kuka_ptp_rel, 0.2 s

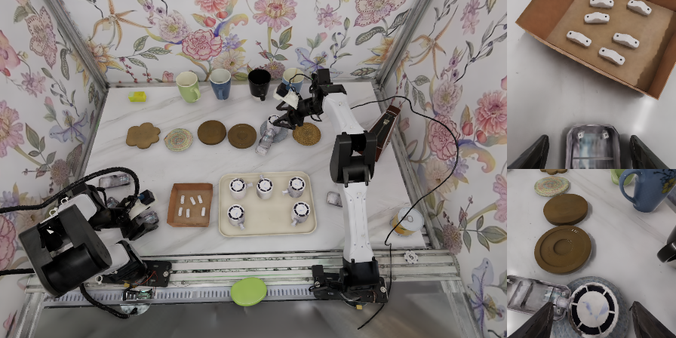R joints 9 151 138 -54 -52 -60, 545 -86 84, 11 81 -57, 99 -16 -3, 71. L joints 38 72 23 -46 38 97, 166 302 16, 34 -53 -77, -84 -55 0, 69. Camera -137 -41 878, 50 3 -87, 7 -100 0

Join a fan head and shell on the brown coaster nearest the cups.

R: PTP_REL {A1 -0.17, A2 0.05, A3 1.57, A4 -1.73, A5 -0.07, A6 -0.27}
R: GRIP(71.7)
L: PTP_REL {A1 -0.06, A2 -0.03, A3 -0.08, A4 0.09, A5 0.03, A6 -0.11}
L: GRIP(70.0)
